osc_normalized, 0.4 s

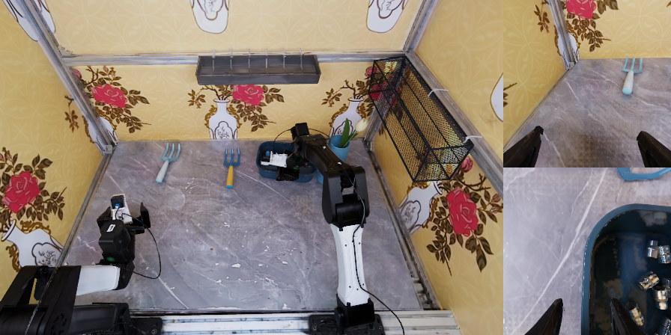R 513 -159 60, 23 43 -87, 97 -16 18, 47. L 329 351 124, 93 30 -21, 27 -95 -16, 92. Camera -133 -52 875, 64 0 -77, -2 -100 -1

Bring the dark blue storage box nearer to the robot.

[0.000, 0.000, 0.000, 0.000, 0.000, 0.000, 0.00, 0.000, 0.000, 0.000, 0.000, 0.000, 0.000, -1.00]
